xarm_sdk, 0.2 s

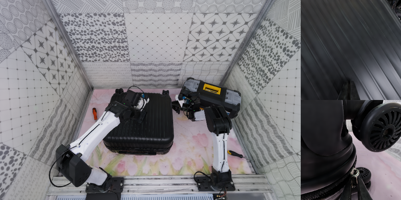R 496 -91 94, 33 94 -8, 94 -33 -1, 8. L 311 93 232, 39 -40 -83, -56 -81 13, 0. Camera -104 58 895, 62 -1 -78, -1 -100 0
right.set_servo_cartesian([496.1, -91.4, 94.2, -172.8, -85.2, 63.5])
right.set_gripper_position(76)
left.set_servo_cartesian([311.5, 92.6, 232.4, 170.9, -33.1, -29.7])
left.set_gripper_position(0)

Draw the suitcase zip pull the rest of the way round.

right.set_servo_cartesian([491.3, -86.4, 95.2, -168.4, -85.0, 60.4])
right.set_gripper_position(43)
left.set_servo_cartesian([298.2, 109.3, 211.3, 172.3, -29.6, -30.0])
